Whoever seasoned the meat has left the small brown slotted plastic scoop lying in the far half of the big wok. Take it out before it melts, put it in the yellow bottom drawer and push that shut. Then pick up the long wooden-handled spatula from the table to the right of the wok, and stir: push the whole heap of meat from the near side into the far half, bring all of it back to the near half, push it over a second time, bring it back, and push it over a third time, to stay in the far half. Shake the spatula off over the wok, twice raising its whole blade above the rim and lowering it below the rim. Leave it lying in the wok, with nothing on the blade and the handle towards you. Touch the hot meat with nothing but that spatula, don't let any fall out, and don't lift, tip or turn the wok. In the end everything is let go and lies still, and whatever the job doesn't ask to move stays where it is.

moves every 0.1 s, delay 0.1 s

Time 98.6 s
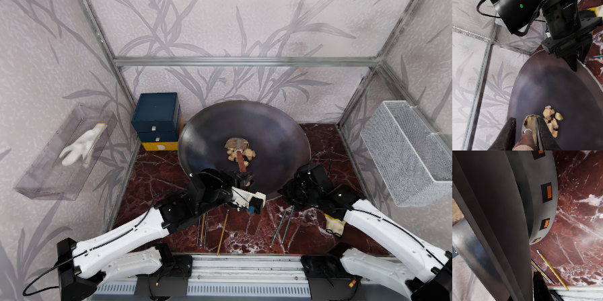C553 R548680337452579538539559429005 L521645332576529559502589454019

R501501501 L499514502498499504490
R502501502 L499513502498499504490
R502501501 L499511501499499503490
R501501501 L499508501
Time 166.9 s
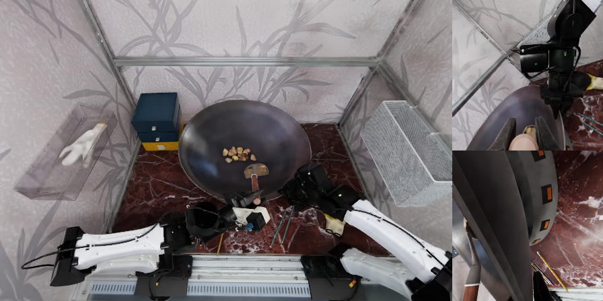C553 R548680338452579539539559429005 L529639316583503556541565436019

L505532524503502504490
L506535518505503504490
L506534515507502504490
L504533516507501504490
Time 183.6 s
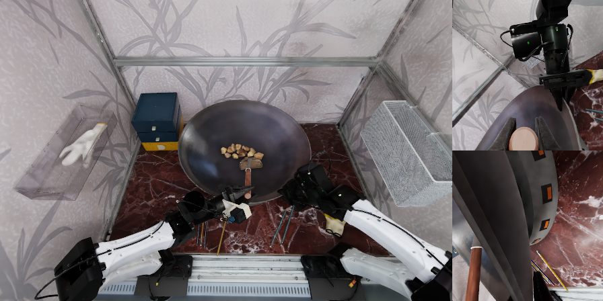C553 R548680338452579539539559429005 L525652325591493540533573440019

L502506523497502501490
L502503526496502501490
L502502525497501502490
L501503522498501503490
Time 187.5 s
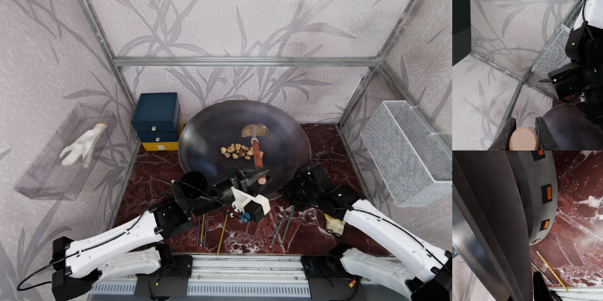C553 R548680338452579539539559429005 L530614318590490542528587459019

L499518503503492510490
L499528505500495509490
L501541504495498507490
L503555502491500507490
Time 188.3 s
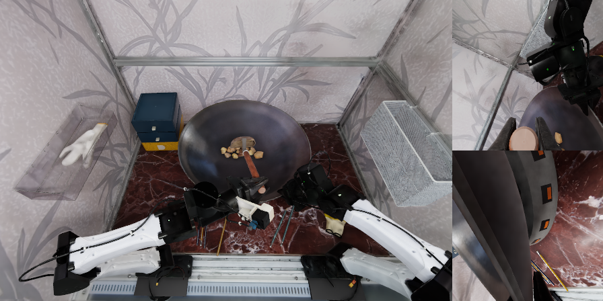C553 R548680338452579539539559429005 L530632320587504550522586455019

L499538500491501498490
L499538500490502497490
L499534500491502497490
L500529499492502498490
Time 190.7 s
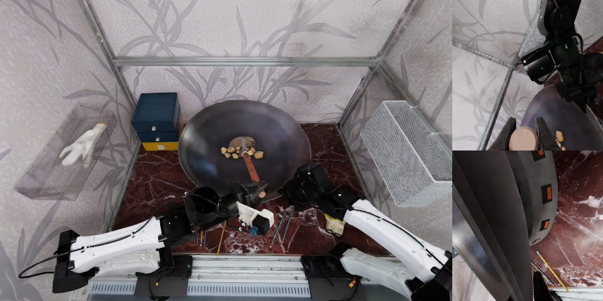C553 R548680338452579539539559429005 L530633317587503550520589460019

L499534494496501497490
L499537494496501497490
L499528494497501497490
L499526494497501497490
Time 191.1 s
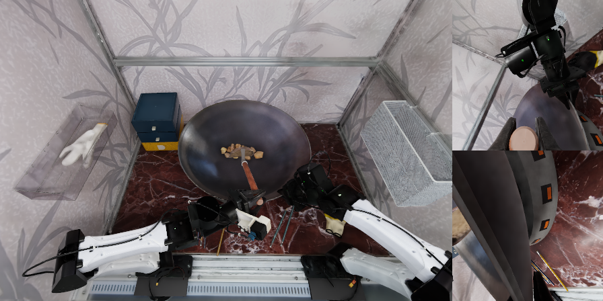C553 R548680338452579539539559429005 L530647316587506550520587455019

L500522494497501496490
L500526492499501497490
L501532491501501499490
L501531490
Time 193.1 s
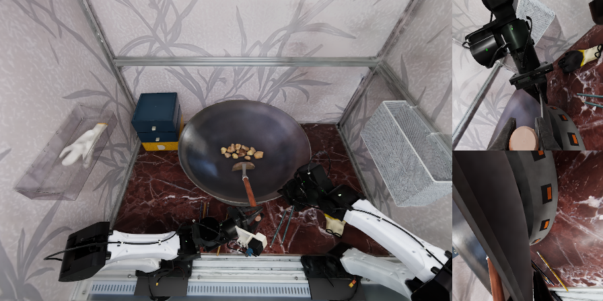C553 R548680338452579539539559429005 L531663312587501549524587456019

L498507498
L499503499
hold
hold
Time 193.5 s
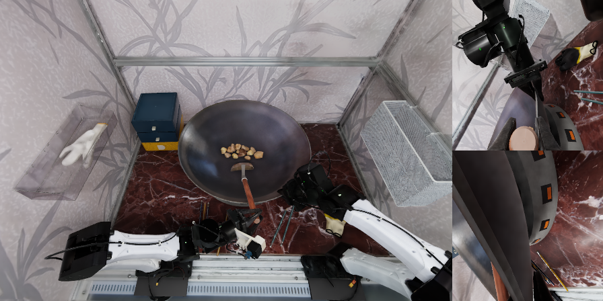C553 R548680338452579539539559429005 L530665311587502549522588457019

hold
L500500500500500500538
L500500500500500500538
L500502500499500500529
L500509500497500503500
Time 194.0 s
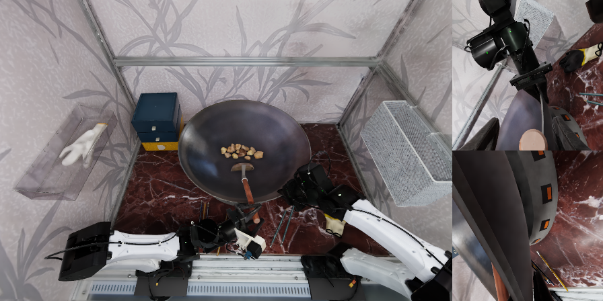C553 R548680338452579539539559429005 L530662311587497549525588460056

L500512500496500504500
L501512500496500504500
L501511500496500504500
R500500500500500500540 L500509500497500503500
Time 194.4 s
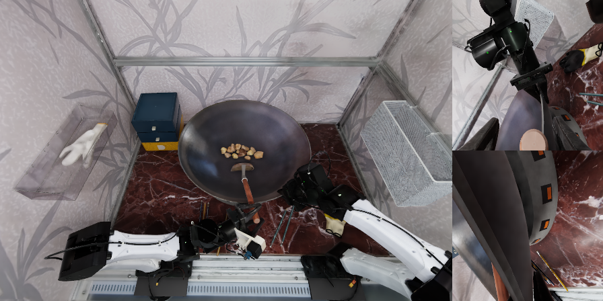C553 R548680338452579539539559429005 L530663311587499549524588460056

R500500500500500500540 L500506500
R502503496498500498526 L500503500
R507514489493500496500
R507514489493500496500
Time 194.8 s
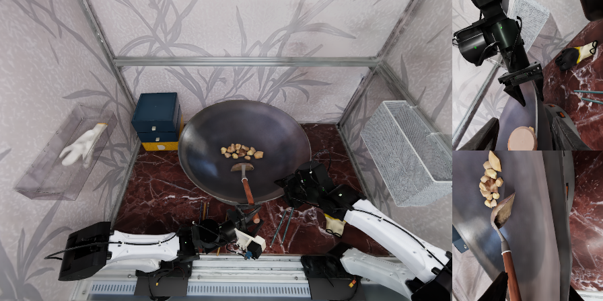C553 R547676341449574544537565434044 L530666311587502549521588457056

R507513489493500496500
R506513489493500496500 L493499496
R507513489493500496500 L486499493
R507513489493501496500 L480500490
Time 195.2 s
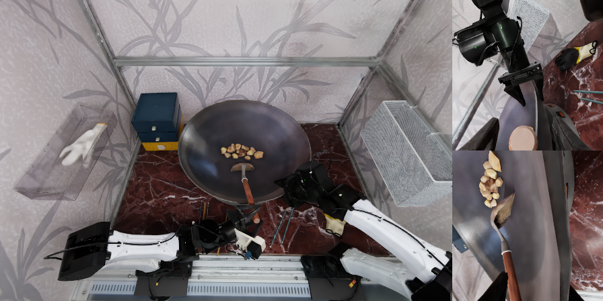C553 R547676340449574544537565434044 L529665310587502549522588457056

R507513490493501496500 L477504490
R509506487494500496500 L478507492499499503500
R512497486495501497500 L479507494499499504500
R513489486497500498500 L481500500499499505500
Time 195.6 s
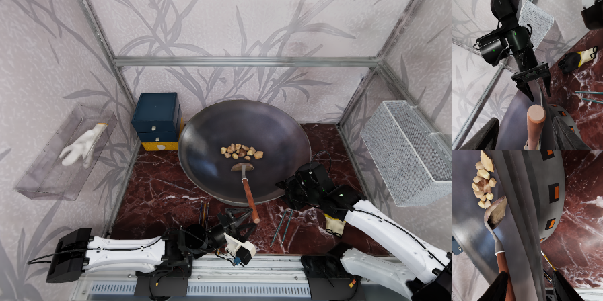C553 R548677338451577540539561431044 L522660306588497548526587458056

R513484486 L483494504499499506500
R516485486 L490498505499499506500
R518488485497500498500 L497498504500500505500
R521488485497500498500 L501503502500501504500
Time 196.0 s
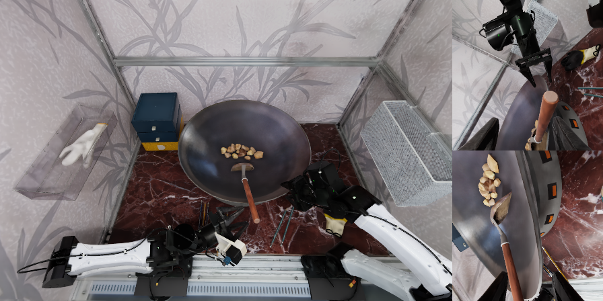C553 R552669335451576542538562431044 L517657307587498549526587458056

R520490486497499497500 L502504501500501503500
R518492487496499497500
R511499490496498497500 L501498501
R509501490496498498500 L501497501
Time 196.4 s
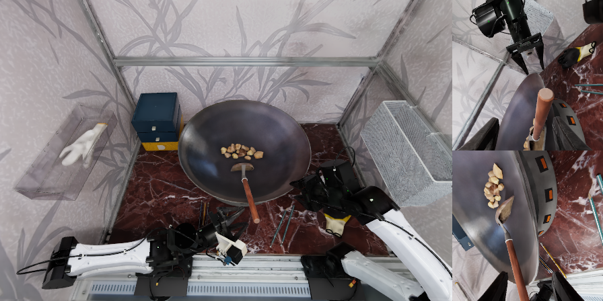C553 R558664333452576543537562431044 L517659307587501549523588457056

R508501491497498498500 L501496501
R508498493498499499500 L501496500
R507496494 L500497500
R507498494 L500497500
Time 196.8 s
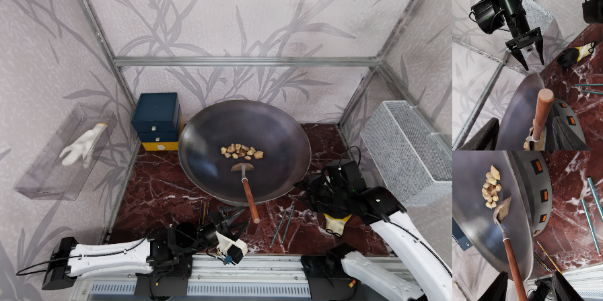C553 R560663331452577541538561431044 L517659307587501549523588457056

R507499494 L500497500
R507498495 L500498500
R505499496
R502501497
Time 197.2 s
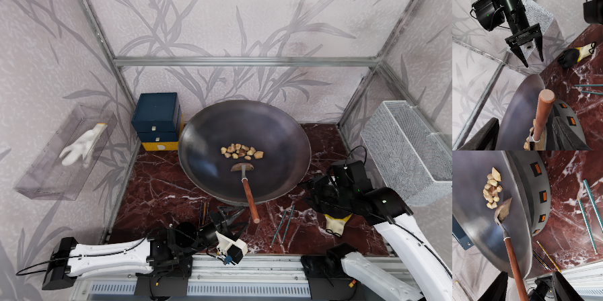C553 R563661330452577542538561430044 L517659307587501549523588457056

R500503497498498499500
R500504497
R500503498
R500503499
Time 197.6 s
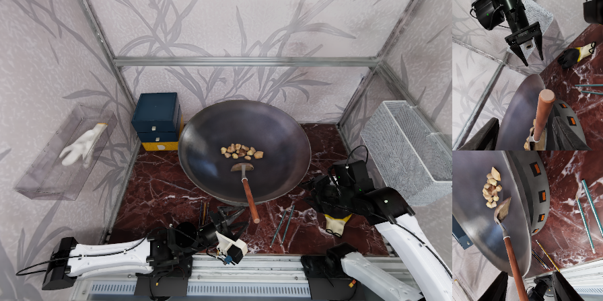C553 R563661329452578541539561431044 L517658307587501549523588458056

R500502500
R500502500
hold
hold
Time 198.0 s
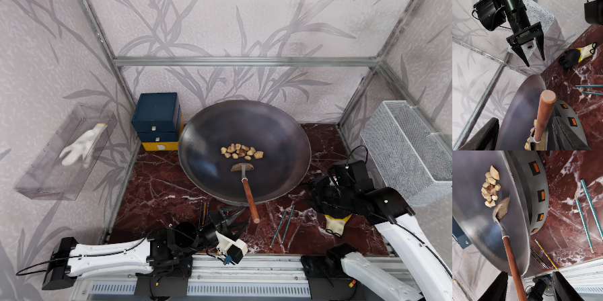C553 R563662329452578540540560431044 L517658307587500549523588458056

hold
hold
hold
hold
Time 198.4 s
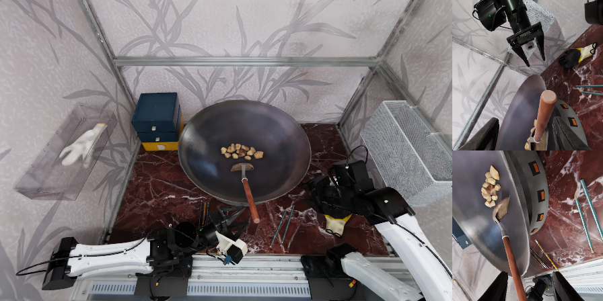C553 R563662329452578540540560431044 L517658307587500549523588458056

hold
hold
hold
hold
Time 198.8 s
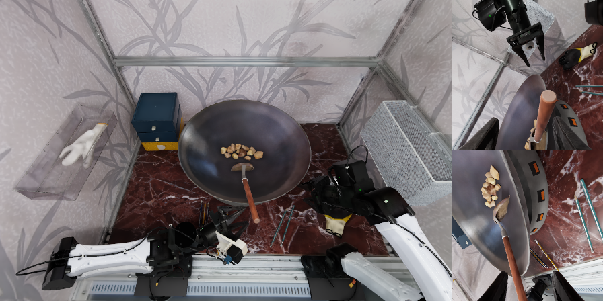C553 R563662329452578540540560431044 L517658307587500549523588458056

hold
hold
hold
hold
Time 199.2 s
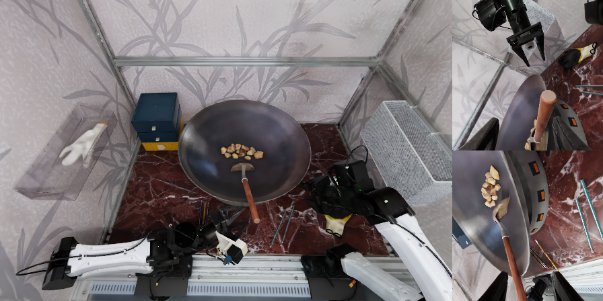C553 R563662329452578540540560431044 L517658307587500549523588458056

done
